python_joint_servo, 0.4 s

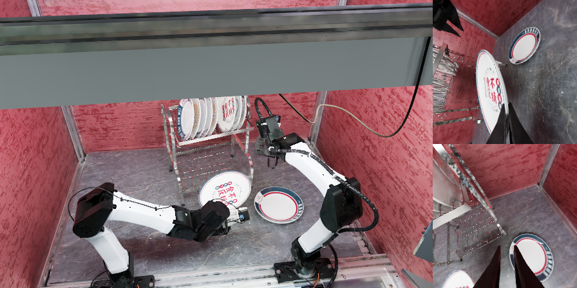R joints 23 71 74 -45 23 32, 345 -231 293, 78 -10 -61, -24 -96 -16, 22. L joints -86 80 47 -3 -44 33, 144 -52 187, 74 -52 -42, -58 -20 -79, 5. Camera -629 64 1076, 79 -8 -61, -11 -99 0
right.servo_j([0.408, 1.238, 1.286, -0.784, 0.399, 0.551])
right.gripper.move(0.022)
left.servo_j([-1.503, 1.389, 0.814, -0.058, -0.769, 0.579])
left.gripper.move(0.005)

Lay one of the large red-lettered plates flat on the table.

right.servo_j([0.584, 1.335, 1.459, -0.774, 0.660, 0.556])
right.gripper.move(0.023)
left.servo_j([-1.520, 1.333, 0.666, -0.042, -0.757, 0.666])
left.gripper.move(0.000)
